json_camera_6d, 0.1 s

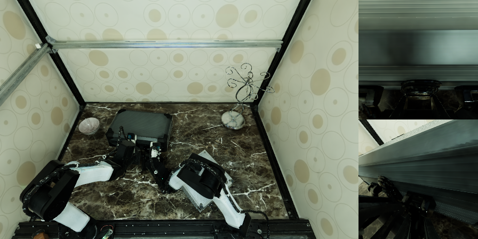R -168 175 943, -48 -45 75, 84 1 54, 17. L -229 167 951, 9 -14 99, 99 10 -8, 34. Camera 892, 1 -64 -77
{"right": {"position": [-0.168, 0.175, 0.943], "rotation": [0.255, -0.891, -0.375, 0.838, 0.011, 0.545], "gripper": 0.017}, "left": {"position": [-0.229, 0.167, 0.951], "rotation": [0.090, -0.985, -0.149, 0.992, 0.102, -0.076], "gripper": 0.034}}

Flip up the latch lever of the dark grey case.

{"right": {"position": [-0.170, 0.174, 0.942], "rotation": [0.257, -0.890, -0.376, 0.829, 0.003, 0.560], "gripper": 0.000}, "left": {"position": [-0.227, 0.164, 0.953], "rotation": [0.095, -0.984, -0.150, 0.991, 0.108, -0.081], "gripper": 0.028}}
